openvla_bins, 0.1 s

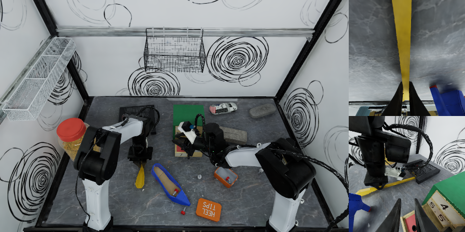R 8 101 866, -88 -13 46, 41 -69 59, 26. L -146 224 898, -1 80 59, 100 3 -2, 13. Camera 861, 1 -64 -76

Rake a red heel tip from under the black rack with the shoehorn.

128 128 128 128 128 128 72 131 123 132 128 125 125 0
